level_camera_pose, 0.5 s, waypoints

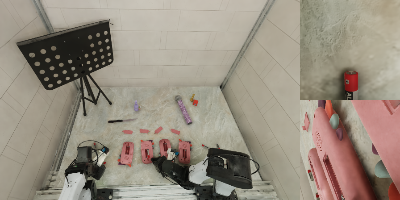R 45 870 278, -62 53 57, 39 85 -36, 0. L -241 887 239, 15 94 32, 89 1 -46, 9. Camera 902, 2 78 63, 100 -3 0
R511718319438553557539585464000 L440722310515594532589501454009

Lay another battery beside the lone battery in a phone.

R511717319 L443712310518594528588498452000
